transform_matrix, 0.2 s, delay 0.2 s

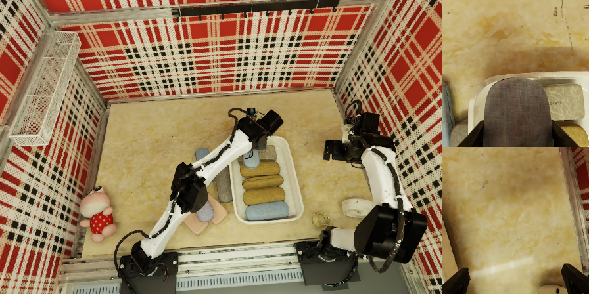R 297 -390 167, 39 -9 -92, -22 -98 0, 92. L 394 -78 140, 49 1 -87, -5 -100 -4, 61. Camera -115 46 977, 51 -2 -86, -7 -100 -2
right matrix: 0.896 -0.217 0.386 0.297 -0.199 -0.976 -0.087 -0.390 0.396 0.002 -0.918 0.167; gripper: 0.092
left matrix: 0.871 -0.052 0.489 0.394 -0.064 -0.998 0.008 -0.078 0.488 -0.038 -0.872 0.140; gripper: 0.061

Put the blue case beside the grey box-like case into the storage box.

right matrix: 0.897 -0.216 0.387 0.297 -0.198 -0.976 -0.086 -0.390 0.396 0.000 -0.918 0.167
left matrix: 0.875 -0.053 0.481 0.391 -0.077 -0.997 0.032 -0.075 0.478 -0.065 -0.876 0.130; gripper: 0.020
